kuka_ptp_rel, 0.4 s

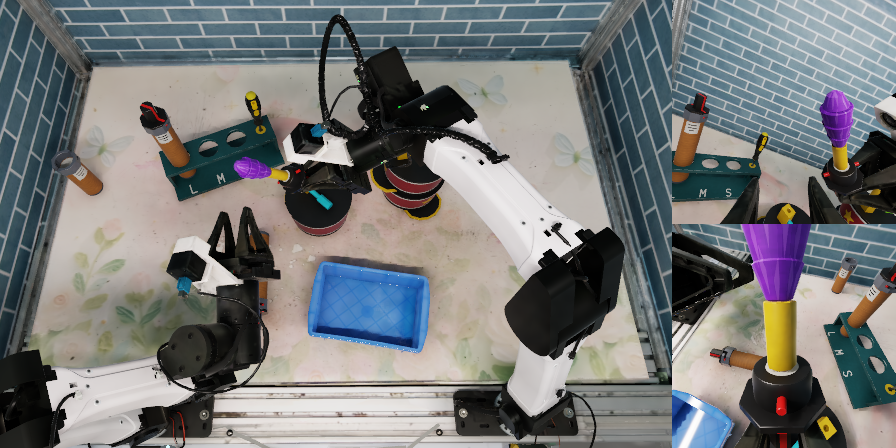R joints 31 113 107 -56 -53 -62, 325 41 236, -17 83 -52, 97 24 8, 20. L joints -64 77 19 85 -66 0, 255 132 259, 98 7 18, -1 -91 41, 37. Camera 10 -12 845, 37 1 -93, 0 -100 -1

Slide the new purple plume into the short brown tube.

R: PTP_REL {A1 1.42, A2 2.08, A3 1.76, A4 0.63, A5 -2.19, A6 -1.07}
R: GRIP(8.3)
L: PTP_REL {A1 -0.63, A2 -1.38, A3 0.50, A4 -2.30, A5 3.02, A6 -1.40}
L: GRIP(35.6)
